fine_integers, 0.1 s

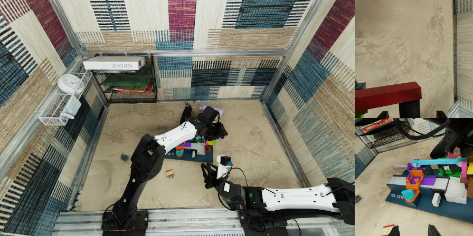R 181 -57 168, 87 43 -26, 30 -86 -42, 29. L 354 -164 144, 16 -71 -69, -10 -70 70, 44. Camera -109 69 863, 63 0 -78, -2 -100 -1
18125,-5700,16796,-21401,-138,-14778,2903,35445,-16426,14449,23387,-405,2421,4430

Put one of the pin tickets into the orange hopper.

18117,-5686,16793,-21401,-138,-14778,2900,35238,-14998,15435,23453,-346,2382,4422
